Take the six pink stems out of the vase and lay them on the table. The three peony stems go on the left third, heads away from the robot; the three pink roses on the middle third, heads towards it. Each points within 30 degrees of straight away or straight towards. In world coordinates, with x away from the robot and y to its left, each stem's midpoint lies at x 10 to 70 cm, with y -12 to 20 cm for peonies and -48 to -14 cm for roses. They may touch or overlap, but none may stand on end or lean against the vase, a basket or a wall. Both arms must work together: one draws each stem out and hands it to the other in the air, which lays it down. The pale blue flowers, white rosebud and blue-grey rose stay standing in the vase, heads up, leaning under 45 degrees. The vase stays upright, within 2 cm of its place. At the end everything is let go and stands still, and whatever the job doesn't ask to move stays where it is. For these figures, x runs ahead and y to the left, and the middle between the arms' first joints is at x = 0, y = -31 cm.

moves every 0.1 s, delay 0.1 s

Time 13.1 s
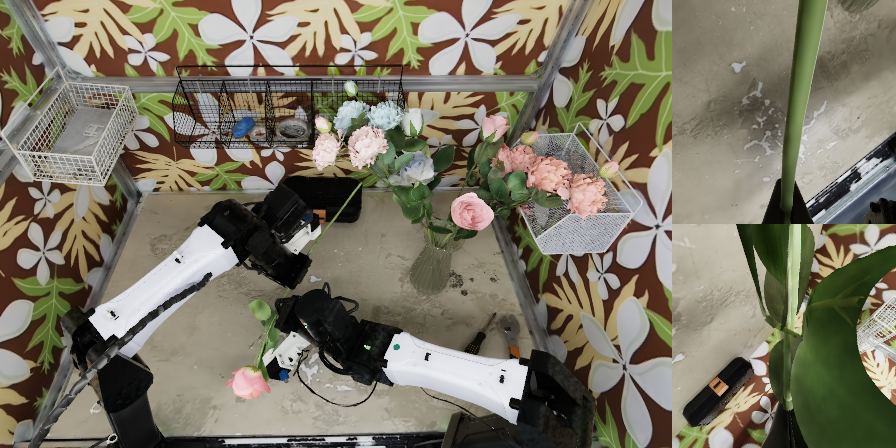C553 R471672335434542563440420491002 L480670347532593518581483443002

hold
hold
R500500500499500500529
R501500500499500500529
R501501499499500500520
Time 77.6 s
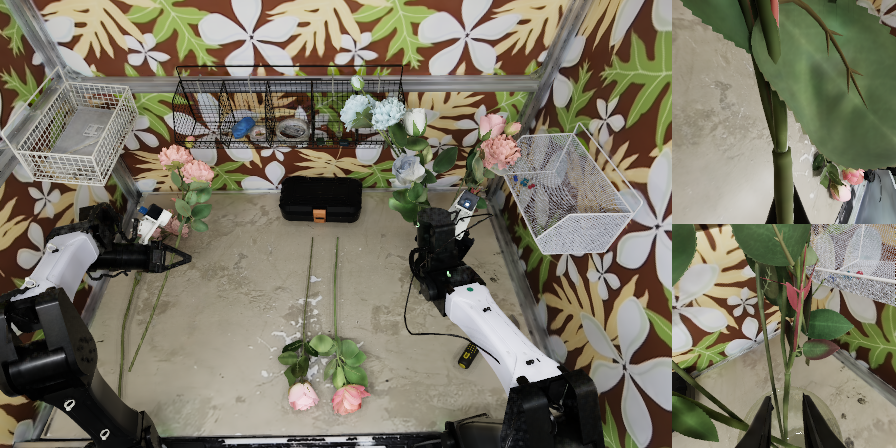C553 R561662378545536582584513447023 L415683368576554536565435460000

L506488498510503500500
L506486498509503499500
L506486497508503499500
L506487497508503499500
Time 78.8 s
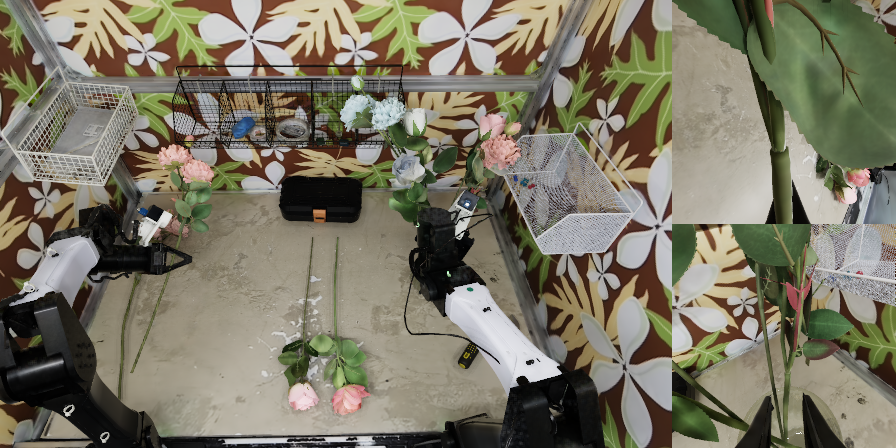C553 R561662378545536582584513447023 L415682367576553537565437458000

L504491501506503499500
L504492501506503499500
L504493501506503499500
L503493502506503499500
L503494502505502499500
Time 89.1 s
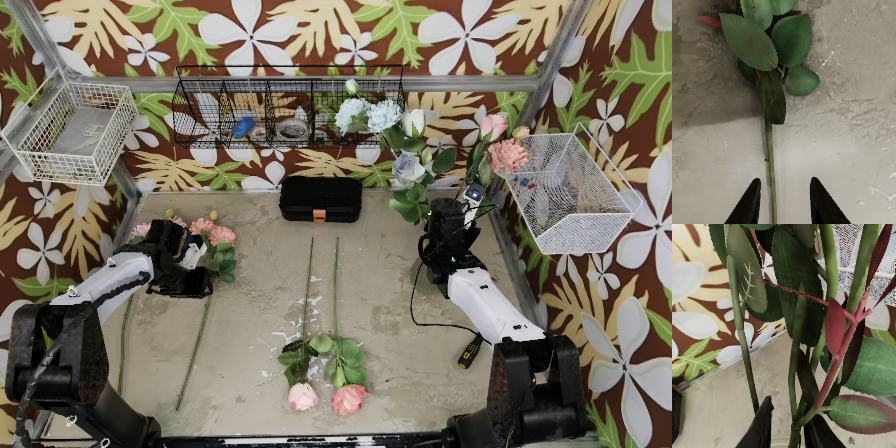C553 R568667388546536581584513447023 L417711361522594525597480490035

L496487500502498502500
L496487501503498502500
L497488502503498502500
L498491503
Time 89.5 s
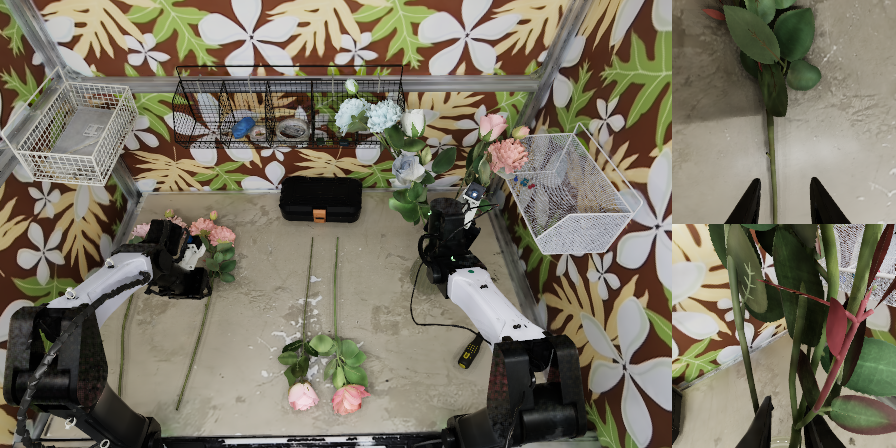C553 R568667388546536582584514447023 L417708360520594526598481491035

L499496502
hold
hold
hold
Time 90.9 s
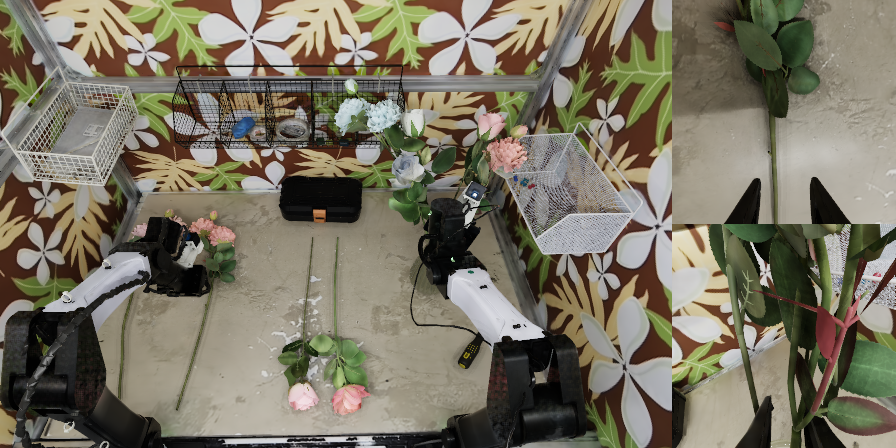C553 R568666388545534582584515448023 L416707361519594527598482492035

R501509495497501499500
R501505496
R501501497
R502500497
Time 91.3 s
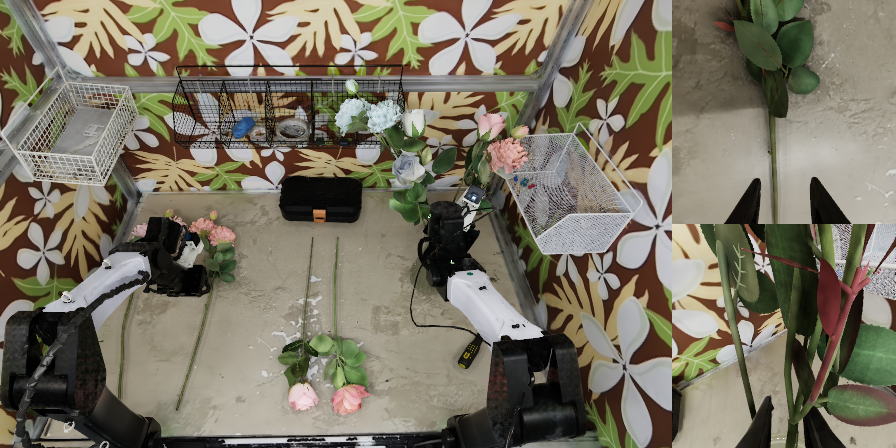C553 R568668388545536582584514447023 L416707361519594527598482492035

R502500498
R502499498
R501499498
R501499499
R500498499
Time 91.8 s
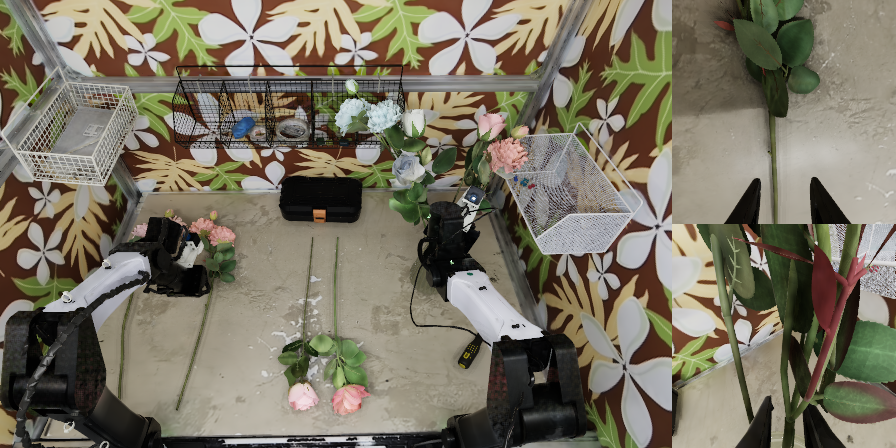C553 R569669387546536581584513447023 L416707361519594527598482492035

R500498499
R500498500
R500498500
hold
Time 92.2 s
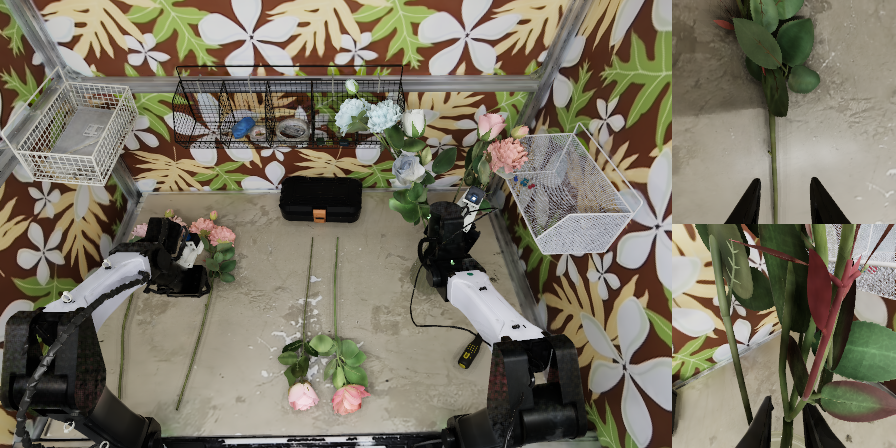C553 R569669387546536581584513446023 L416707360519594527598482492035

hold
R500499500500500500477 L500500501500500500528
R500499500500500500477 L500500500500500500528
R500499500500500500492 L500500500500500500516
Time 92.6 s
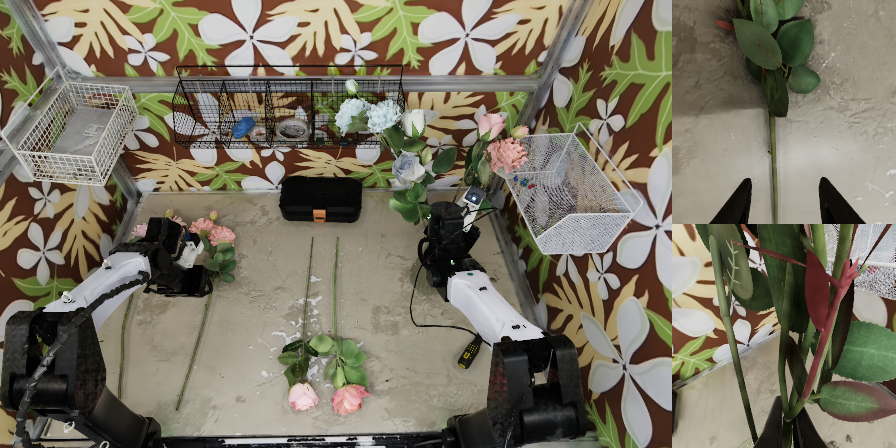C553 R569668387546536581583513446005 L416707361519594527598482492062

hold
R502493501 L502496500502501499500
R504486502 L503492500503501498500
R508469504 L508482500508503497500
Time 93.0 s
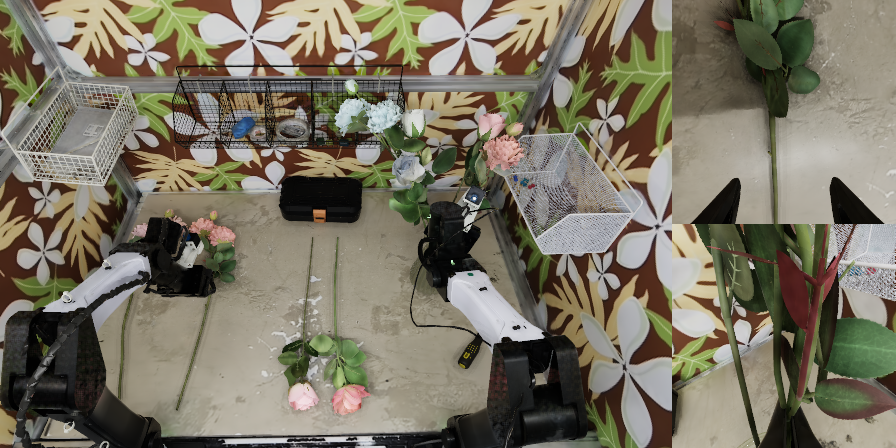C553 R569668387547537581584512446004 L416707360519594528598482492063

R512452506 L512472501512504495500
R514435507 L518463501517506493500
R513431506502497500497 L522457502520507491500
R511434505501495500497 L525455503522509490500
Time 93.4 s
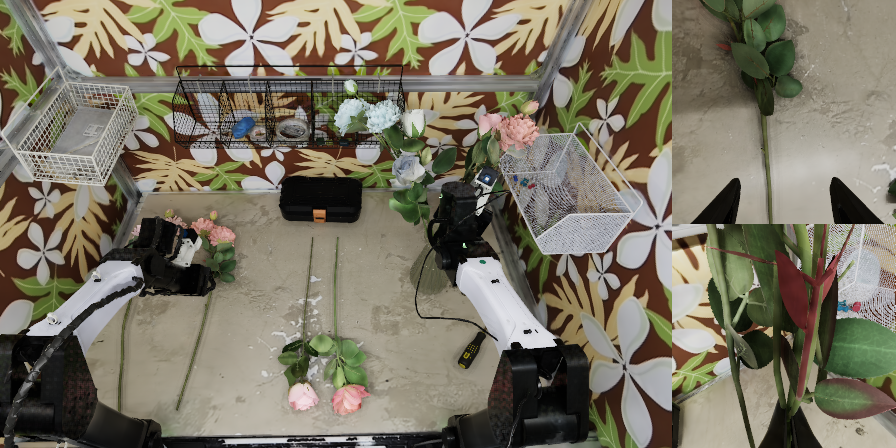C553 R574650389548534581582513445004 L420697360523588541597481486063

R511440504500494499497 L526453504523509489500
R508443506500492498497 L527452505523510489500
R505445510499491497497 L527451505524510489500
R499449517498488495497 L528450505525510489500
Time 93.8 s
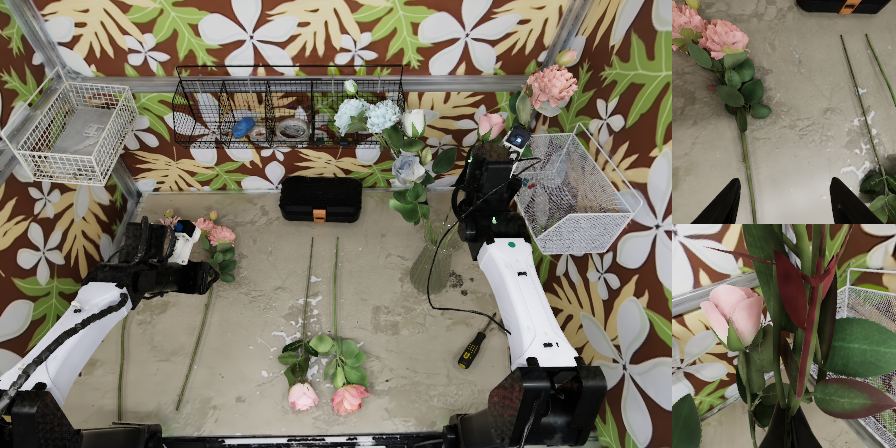C553 R578626389547528584584515448004 L426683360533575557594478474063

R495454523496486493497 L528449505525510489500
R490461524495484491497 L525452505523509490500
R488464523495483490497 L523455506521508490500
R488473519496485491497 L518465505516507492500
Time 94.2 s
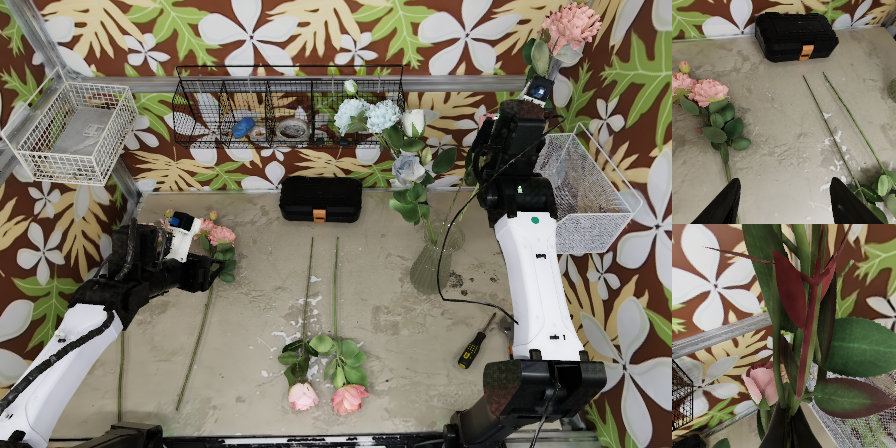C553 R578606394539522589590509458004 L433669360543557570590479462063

R489480517496487492497 L515472505513506493500
R491496514496490495497 L511481504509504495500
R494506513496493498497 L508487503506503496500
R496512511496495500497 L506491503504503497500
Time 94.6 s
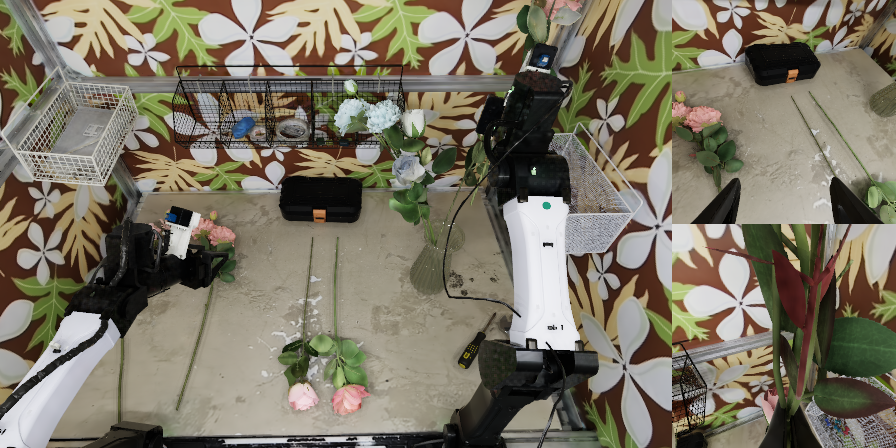C553 R576599396533520592594502466004 L435664360547550573588480457063

R497510511497496500497 L505492503503502497500
R498508511498497500497 L504493502503502497500
R499506511499497501497 L504493503503502497500
R499504509 L504494502502502498500
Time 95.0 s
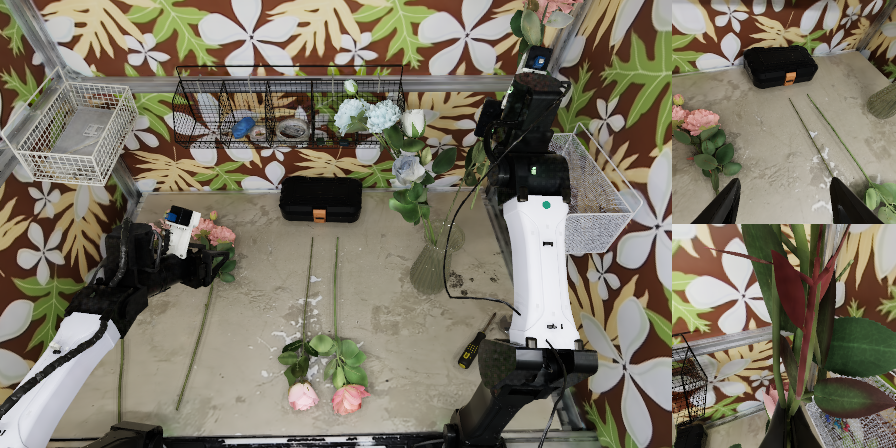C553 R576601397531523592595501468004 L436663361548548573587479456063

R499501505 L502496501
R499497501 L501498501
R499495499
R500496499
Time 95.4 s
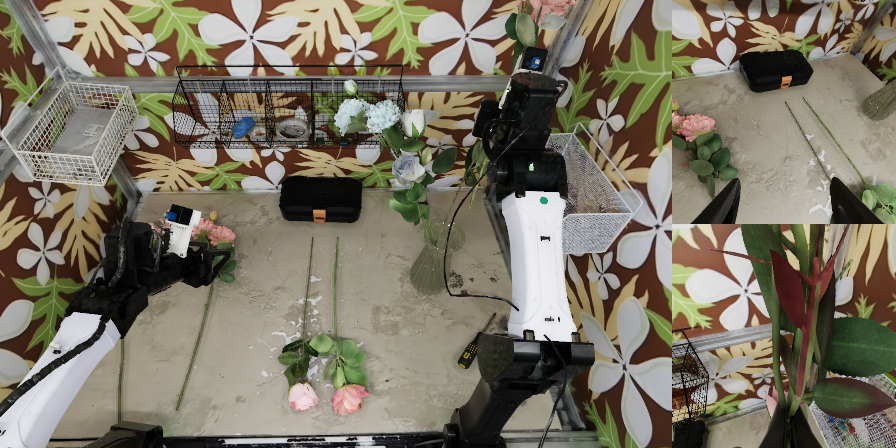C553 R575602399530523593595501469004 L437663361550547573586478455063

R500498499
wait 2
R485501491498495500497 L506495496503499500500
R469503483496489501497 L512490492505499499500
R446507470494480502497 L521482485510498499500
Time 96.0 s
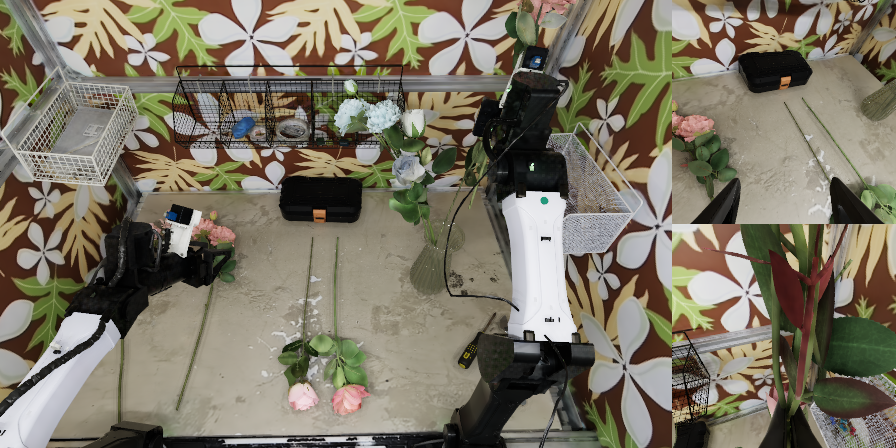C553 R574603398528524593596501471004 L439662360551546573586478453063

R428508459493474503497 L524478481512496498500
R418508453493470504497 L526475480514494498500
R417509453494469505497 L524474483514492498500
R418517456493469505497 L523475487515490498500
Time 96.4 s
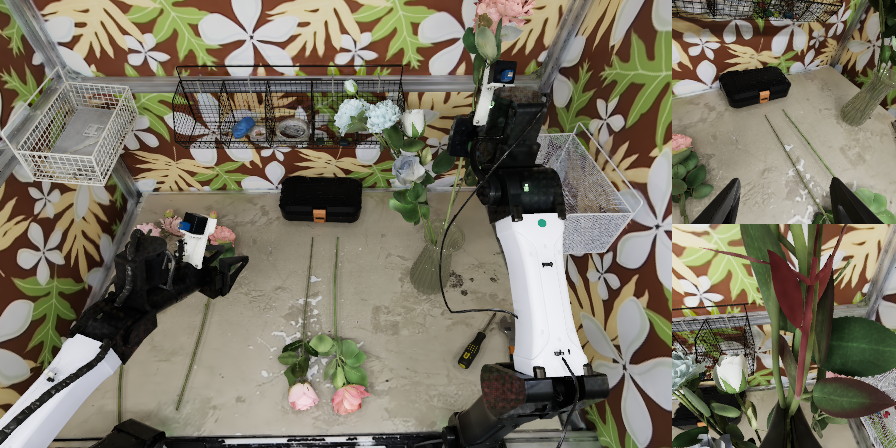C553 R552603385500529596600504498004 L452653351555534576583483447063

R418524460492470506497 L522475489515488497500
R418527463493471507497 L521476491515487497500
R418525464495472508497 L520474493515487497500
R419521466498473509497 L517474497515487497500
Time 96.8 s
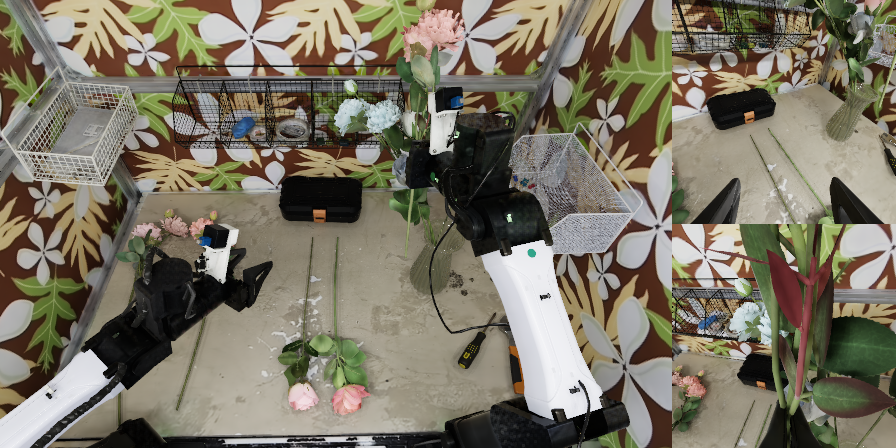C553 R526612373469536588595511529004 L465646345555522580583489446063

R419514467502474511497 L516476500514487497500
R420509469505474513497 L515478502513487497500
R420507470506475515497 L515477501513488498500
R426502474507477515497 L512475502512490498500
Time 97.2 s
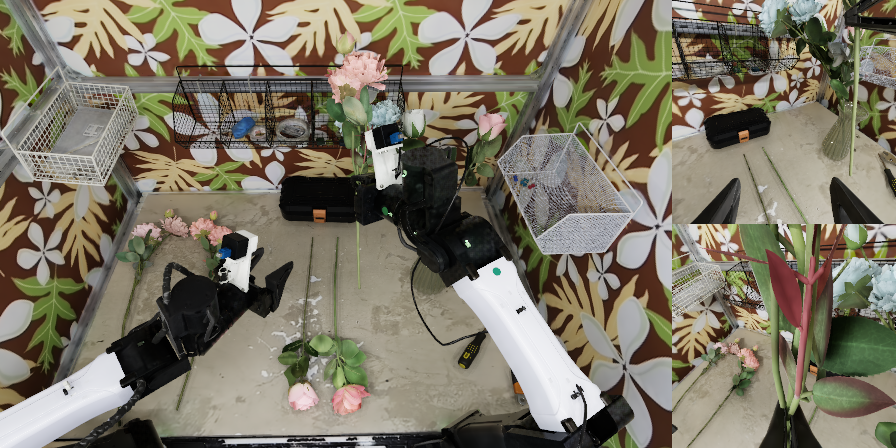C553 R501621363443535574582520554004 L474642342552512585586493449063

R431498476507479516497 L509474503511491497500
R447493482507484514497 L504476504509492497500
R460495488506488511497 L502481503508493498500
R476497495504493507497 L500487505506494499500
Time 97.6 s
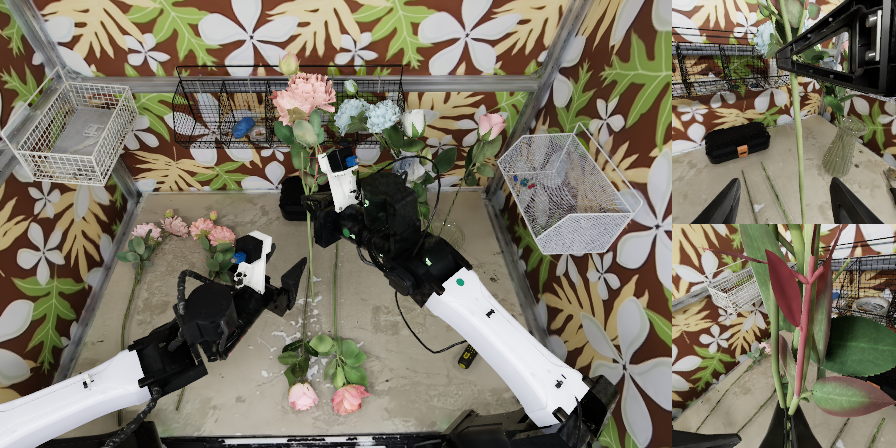C553 R483622356426523563568526569004 L478637342549504587587495452063

R486499498502496504497 L499490507504495500500
R492500498501498502497 L501493512503496500500
R494502498 L503493516502496500500
R494504498 L507495521502497500500
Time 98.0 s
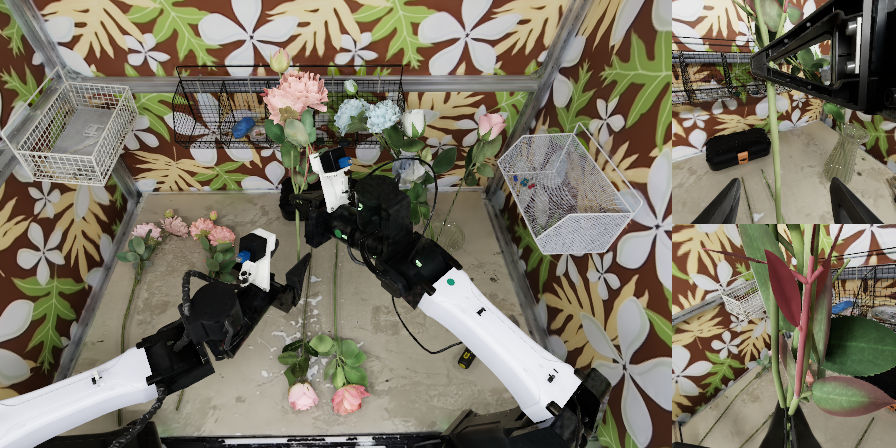C553 R481621356425520563566527570004 L480636344547501588588495453063

R495504498 L508495526502497501500
R495505498 L509495526
R497506499 L510494524
R498505500 L506494515
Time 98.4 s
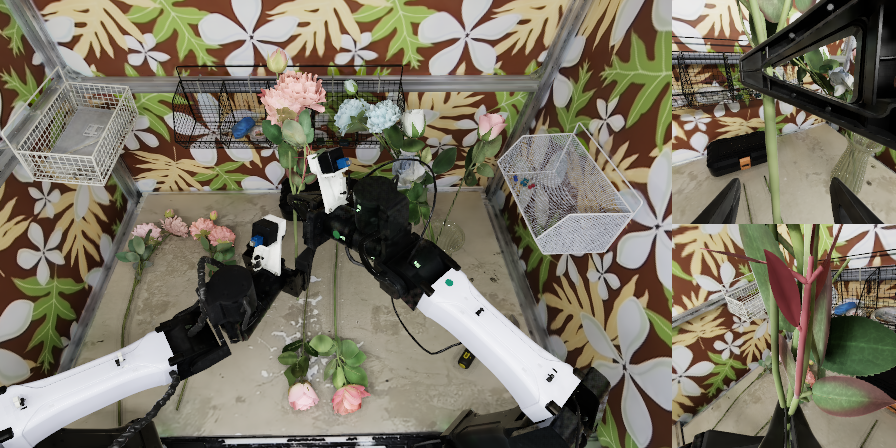C553 R480621356424519562565527571004 L483636352545502589589496455063

R499503500 L503494508
L500494503
L499494502
L498495503
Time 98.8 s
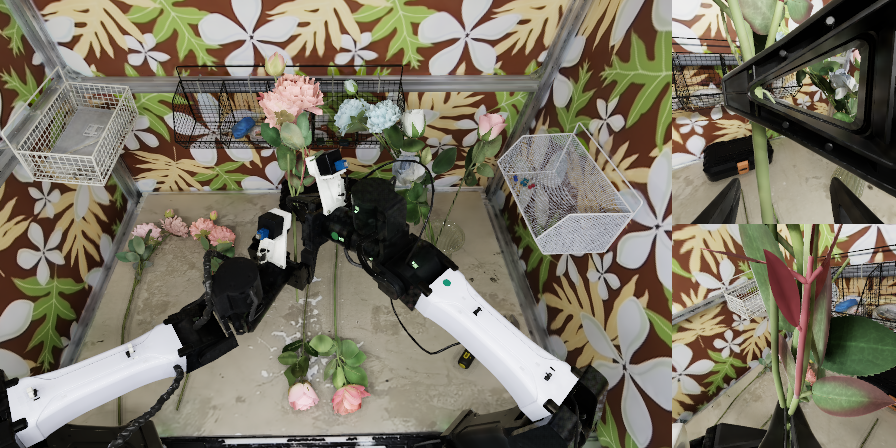C553 R479622356424520562565527571004 L484636354546501589589495455063

L498496503
L498496502
L499498502
hold
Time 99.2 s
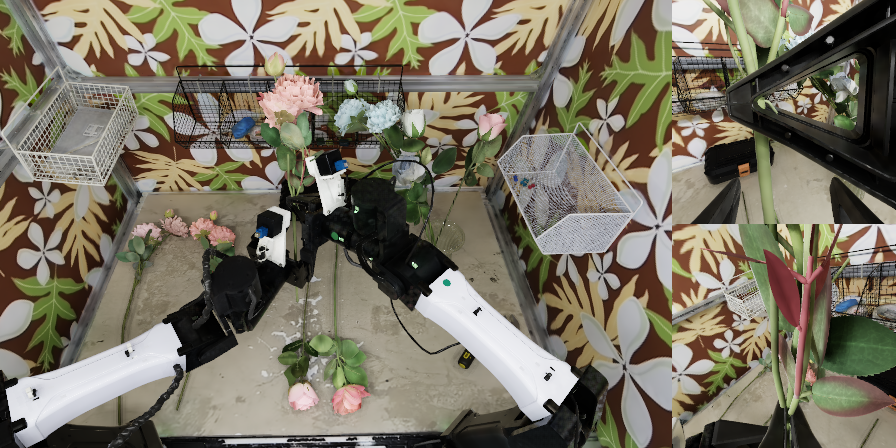C553 R479622356424520561565527571004 L484634354545500589589496455063

hold
hold
hold
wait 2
L495501501498500496460
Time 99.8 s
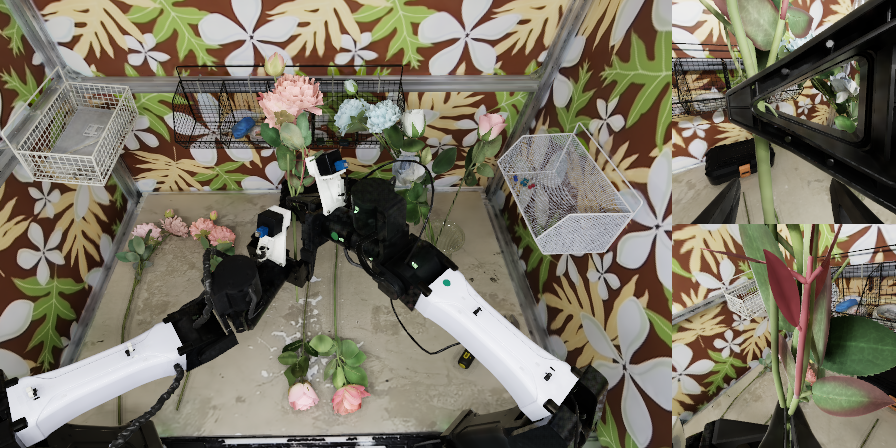C553 R479622356424520561565527571004 L484634354545500589589497455063

L491501501496500493460
L492501501496500493460
L495501498497501495475
L498501495498501497486
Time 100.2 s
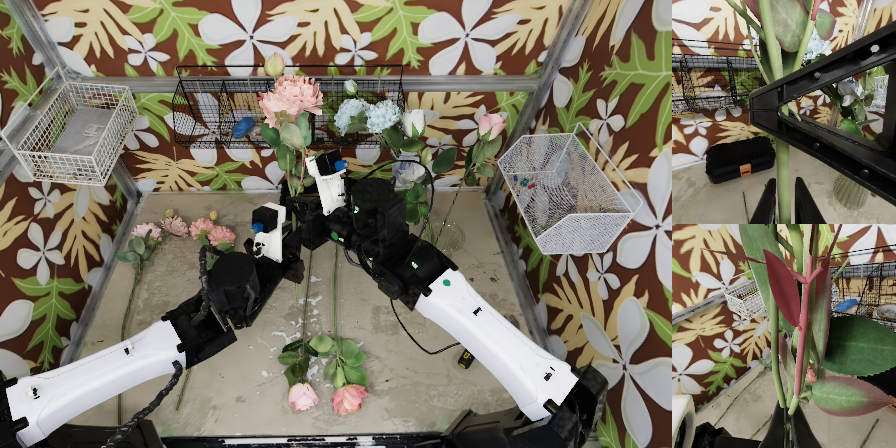C553 R479622356424520562565527571004 L482634356543500590590492457004

L498501495
L498501495
L498501495
L498502495
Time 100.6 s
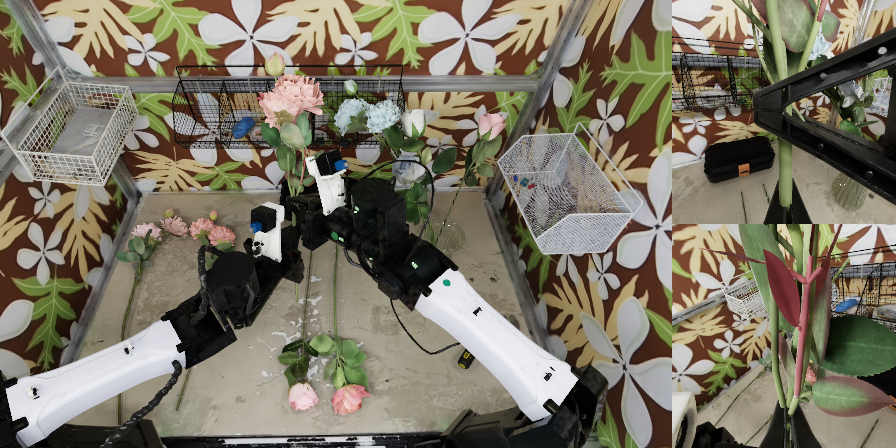C553 R479622356424520561564527571004 L482634356543500590590491457002

L498501495
R502500501 L499502497
R503500502 L500501498
R502500501
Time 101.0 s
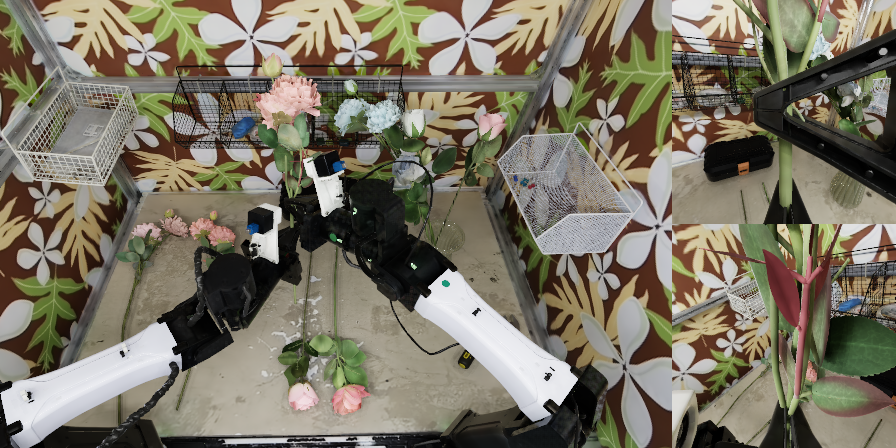C553 R479622355423520561564528572004 L481634355544500590589491456002

R502500501
R502500501
R502500501
R502500501
R502499501
R502499501501500500527
R502499501501500500527
R501499500501500500520
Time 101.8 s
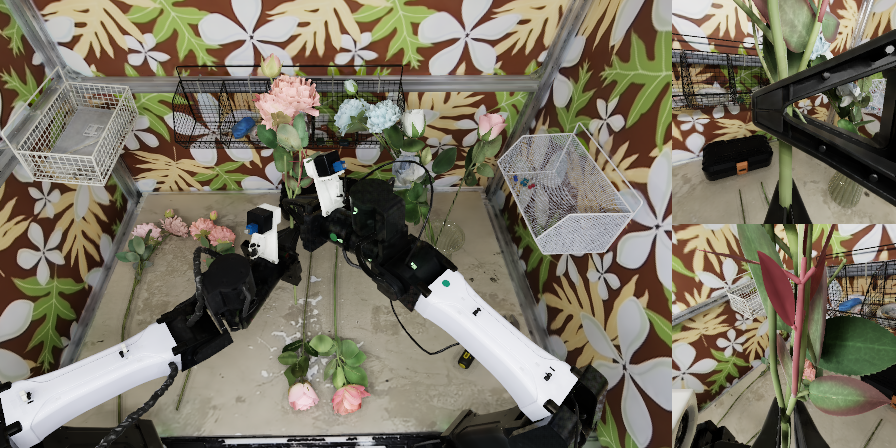C553 R479622356423520561564528571029 L481634355544500590589489456002

R499499498
R498499498
R498499498
R505497493 L500501500
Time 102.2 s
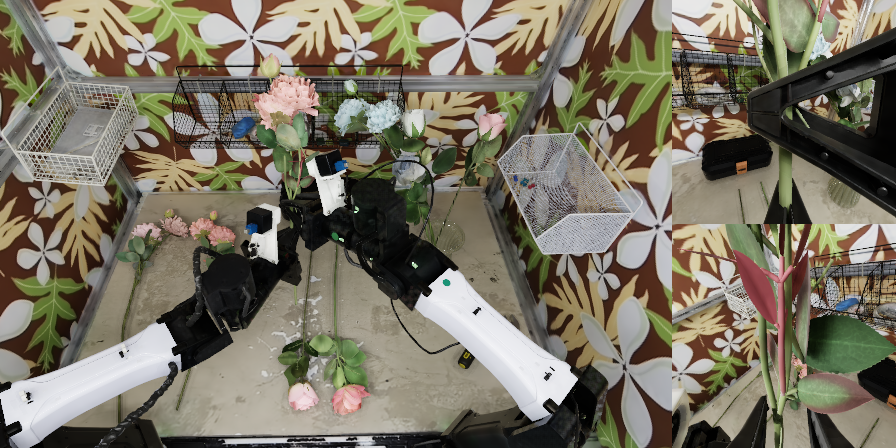C553 R479622356423520561564527571030 L481634355544501590589489456002

R511497490 L499502500
R528497485499502500500 L493508500498500501499
R541498483499505500500 L487512499496499502499
R558511496496511498500 L470526496489497503499
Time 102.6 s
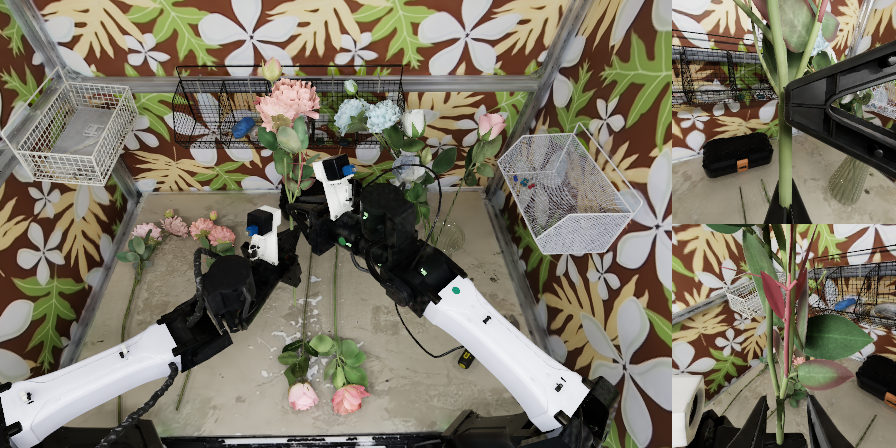C553 R486621352425519563566527570030 L480637354544503590589490456002

R566524508493516497500 L454538495483496504499
R563535521491518496500 L442552494478494506499
R554541526489518495500 L440560492475495507499
R546538524489516496500 L442567491472496508499
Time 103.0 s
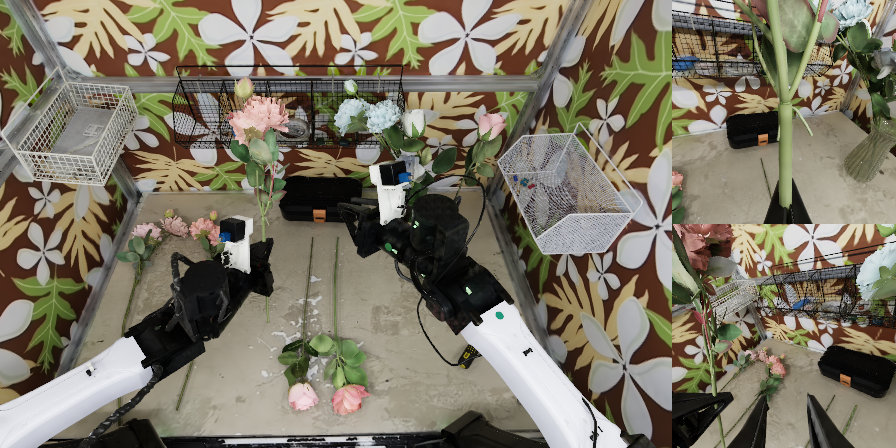C553 R508627357439523576579527555030 L462647353536518591593487466002

R544532522491515497500 L443571489470496508499
R544528518492515498500 L443571487470497507499
R544525516493514498500 L444570485470497507499
R545523514493514498500 L443567484470498506499
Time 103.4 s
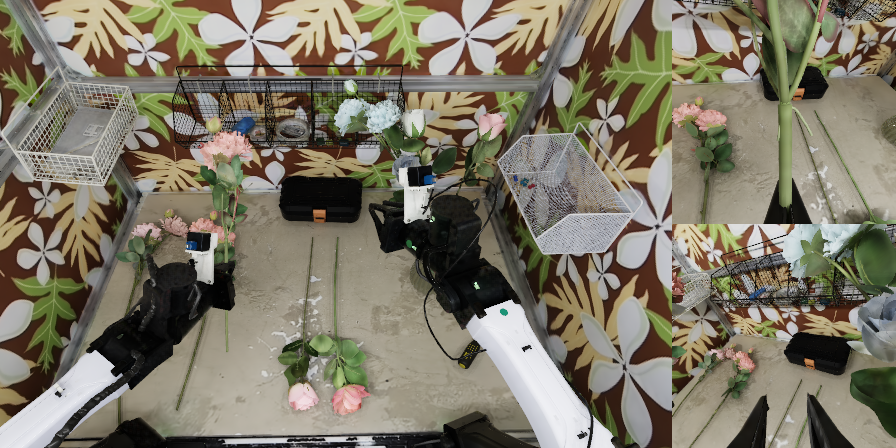C553 R522636364453530583588528539030 L440667351525545586597486479002

R546522513494514498500 L445564483470499506499
R548524513493515498500 L445562482470500506499
R550526513493515497500 L446560482471501507499
R555527515493517497500 L447562482470502506499
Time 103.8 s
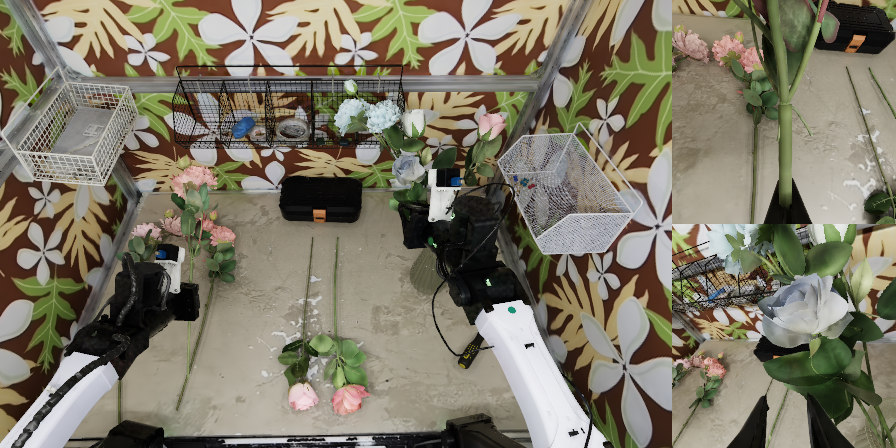C553 R537641369468535588593528523030 L418685348513569571599488494002

R559531517492518497500 L447563482471502506499
R560535522491519497500 L453563483474503505499
R561537525491519496500 L457562486477503504499
R548531525493516497500 L470555490484504503499
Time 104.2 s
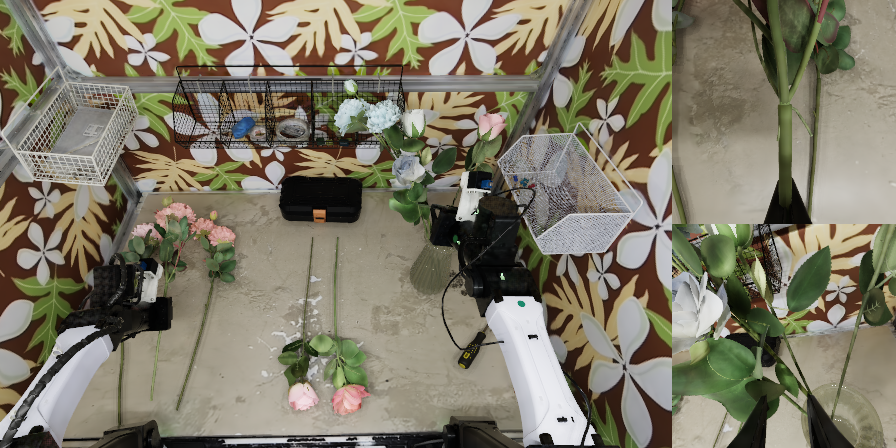C553 R556650375487542590597526502030 L399706342506588548600492502002

R536524522495512497500 L479547495489504502499
R521515518498508498500 L489533501496504502499
R515509516499505498500 L491525506500503502499
R510504513500504499500 L494518507
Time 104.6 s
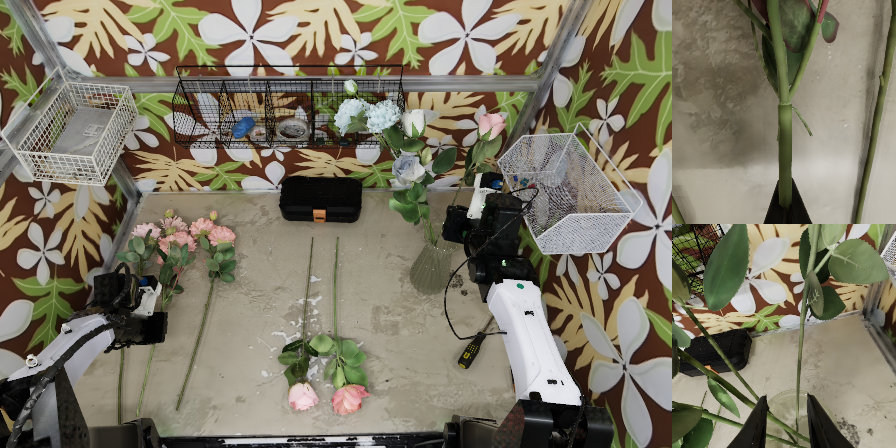C553 R563656380495546589597524493030 L394719339506593537600493501002

R508503512500503499500 L495515506
R507500509 L496510505
R506498507 L496506504
R506497506 L497505502
